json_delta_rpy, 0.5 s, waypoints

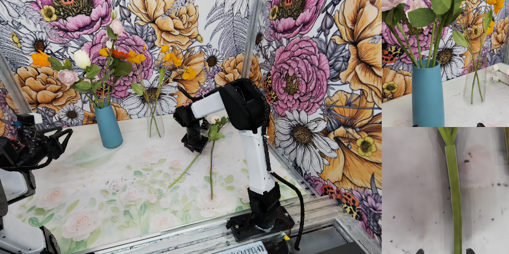R 367 -187 27, 20 -17 -96, -71 -71 -3, 33. L 338 286 244, 82 -57 8, -57 -82 2, 45. Camera -284 7 633, 80 -20 -57, -25 -97 0

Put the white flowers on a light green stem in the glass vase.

{"right": {"position": {"x": -3.8, "y": -7.2, "z": -13.6}, "rotation": {"roll": -1.7, "pitch": 0.8, "yaw": 0.6}, "grip": 0.37}, "left": {"position": {"x": -0.1, "y": 0.0, "z": 0.2}, "rotation": {"roll": 0.1, "pitch": 0.0, "yaw": 0.0}, "grip": 0.49}}
